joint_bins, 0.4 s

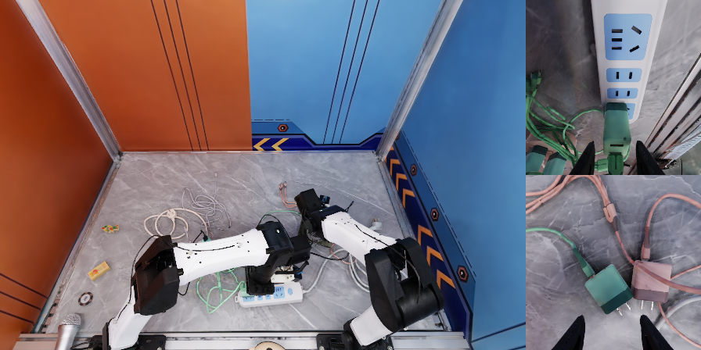R joints 21 89 52 -36 14 37, 311 -231 64, 36 -13 -92, -32 -95 1, 51. L joints -68 125 108 -86 -4 16, 145 -33 90, -1 24 -97, -100 -10 -1, 37. Camera -124 -61 875, 65 0 -76, 0 -100 0

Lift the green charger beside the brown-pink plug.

119 119 117 141 114 91 136 130 109 131 124 129 131 103
